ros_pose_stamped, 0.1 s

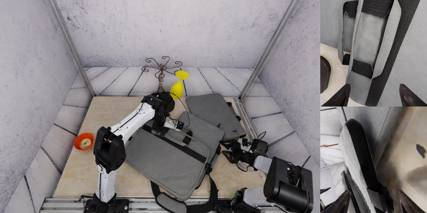R 289 -299 61, 65 55 -52, -41 -32 -85, 67. L 342 38 166, 12 -24 -96, -94 28 -19, 71. Camera -128 63 876, 66 0 -75, 0 -100 1
right_pose: {position: {x: 0.2890, y: -0.2991, z: 0.0609}, orientation: {x: -0.786, y: 0.377, z: -0.201, w: 0.446}}
right_gripper: {position: 0.0671}
left_pose: {position: {x: 0.3423, y: 0.0380, z: 0.1658}, orientation: {x: 0.584, y: -0.800, z: 0.134, w: 0.021}}
left_gripper: {position: 0.0706}

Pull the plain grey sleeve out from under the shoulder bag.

right_pose: {position: {x: 0.2889, y: -0.2993, z: 0.0605}, orientation: {x: -0.786, y: 0.377, z: -0.201, w: 0.446}}
right_gripper: {position: 0.0660}
left_pose: {position: {x: 0.3304, y: 0.0312, z: 0.1614}, orientation: {x: 0.539, y: -0.839, z: 0.075, w: 0.020}}
left_gripper: {position: 0.0702}
